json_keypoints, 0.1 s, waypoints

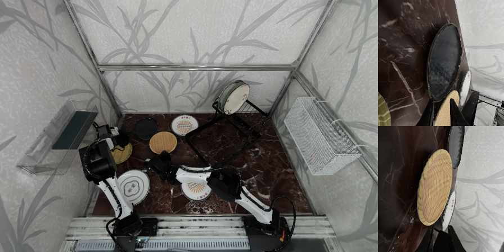R 360 198 72, 90 17 -41, 39 11 91, 18. L 495 418 72, 73 -42 -54, 41 -37 83, 19. Camera -115 58 897, 64 0 -77, -1 -100 0
{"right": {"points": [252.6, 178.3, 121.2, 352.8, 195.9, 54.8, 367.8, 200.2, 89.5]}, "left": {"points": [408.2, 468.4, 137.4, 503.2, 410.7, 88.2, 487.2, 424.9, 55.9]}}

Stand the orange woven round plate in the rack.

{"right": {"points": [250.3, 177.7, 107.9, 347.2, 195.3, 33.9, 369.0, 201.0, 84.8]}, "left": {"points": [408.3, 467.8, 138.1, 503.5, 410.8, 88.6, 487.6, 424.9, 56.7]}}
